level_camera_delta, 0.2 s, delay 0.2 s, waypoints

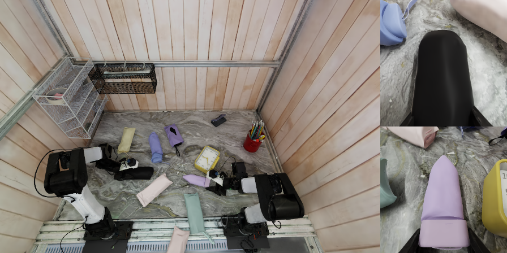R 102 868 326, -81 55 21, 26 0 97, 52. L -305 862 381, 68 73 2, 5 -1 -100, 57. Camera 880, 0 77 64, 100 0 0

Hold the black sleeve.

R501460500499501499459 L501453502501501500497
